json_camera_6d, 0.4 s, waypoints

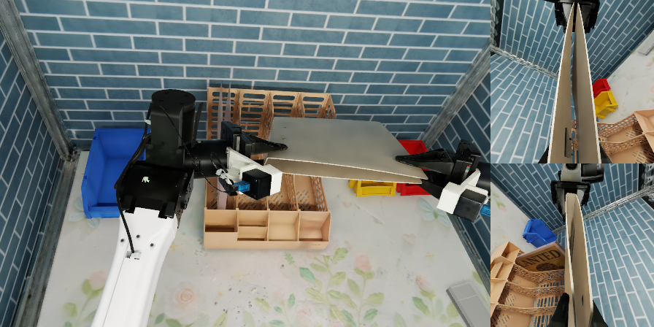R 247 3 559, -95 -20 24, 9 -91 -41, 12. L 53 -13 569, 94 -5 33, -7 93 35, 22. Camera 861, 10 -63 -77
{"right": {"position": [0.247, 0.003, 0.559], "rotation": [-0.298, 0.369, -0.880, 0.089, -0.907, -0.411], "gripper": 0.012}, "left": {"position": [0.053, -0.013, 0.569], "rotation": [0.329, 0.358, -0.874, -0.072, 0.932, 0.354], "gripper": 0.022}}

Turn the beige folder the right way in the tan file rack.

{"right": {"position": [0.247, 0.002, 0.559], "rotation": [-0.297, 0.369, -0.881, 0.090, -0.907, -0.410], "gripper": 0.000}, "left": {"position": [0.053, -0.016, 0.574], "rotation": [0.332, 0.359, -0.872, -0.080, 0.932, 0.353], "gripper": 0.000}}
